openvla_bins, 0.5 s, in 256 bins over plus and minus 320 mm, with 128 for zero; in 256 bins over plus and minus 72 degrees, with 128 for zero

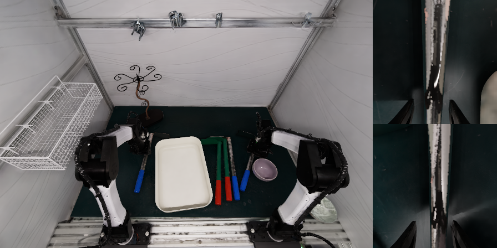R 376 164 863, -1 48 88, 88 43 -22, 45. L -231 163 867, 16 54 82, 99 -4 -16, 44. Camera 794, 0 -64 -77

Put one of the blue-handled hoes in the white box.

129 126 129 128 128 128 120 128 128 128 128 128 128 120
